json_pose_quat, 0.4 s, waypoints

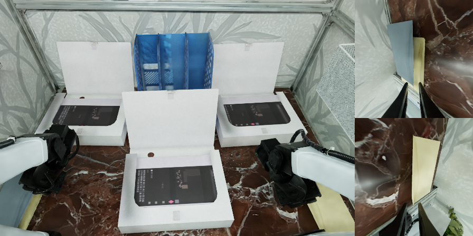R 156 -376 68, -4 -62 -78, 2 -78 62, 23. L 188 409 70, -4 59 -80, -1 -80 -59, 21. Camera -117 -1 707, 68 -1 -73, 0 -100 1
{"right": {"position": [0.156, -0.376, 0.068], "rotation": [0.329, 0.944, 0.001, -0.020], "gripper": 0.023}, "left": {"position": [0.188, 0.409, 0.070], "rotation": [0.313, -0.949, -0.001, 0.022], "gripper": 0.021}}

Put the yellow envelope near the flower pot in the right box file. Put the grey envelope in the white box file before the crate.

{"right": {"position": [0.166, -0.405, 0.029], "rotation": [0.332, 0.943, 0.007, -0.007], "gripper": 0.022}, "left": {"position": [0.192, 0.437, 0.033], "rotation": [0.313, -0.950, 0.002, 0.000], "gripper": 0.022}}
